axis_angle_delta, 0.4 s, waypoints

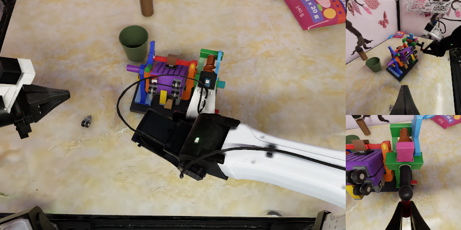R 251 -42 141, 71 -15 -69, -20 -98 0, 14. L 250 230 233, 44 -84 -30, -89 -47 0, 0. Camera -2 12 712, 41 1 -91, 1 -100 -1

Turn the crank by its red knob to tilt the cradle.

right position: -0.2 -1.8 0.8; rotation: -0.36 0.88 -0.30 1.7; gripper: 1.1
left position: 0.0 0.0 0.0; rotation: 0.93 0.05 0.36 0.1
